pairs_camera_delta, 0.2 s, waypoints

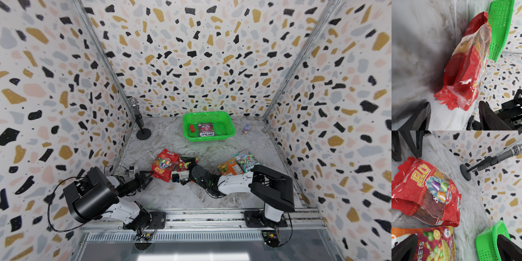R -86 201 710, -73 -26 63, 17 -96 -20, 94. L -268 274 751, 64 -20 74, 32 -80 -50, 59. Camera 791, 2 -64 -77

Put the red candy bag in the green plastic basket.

R: position x=+0 y=-2 z=-2 rotation rx=+0.2 ry=-0.2 rz=+0.2 grip=+1 | L: position x=+2 y=+2 z=-1 rotation rx=-2.0 ry=-0.4 rz=+0.9 grip=+1
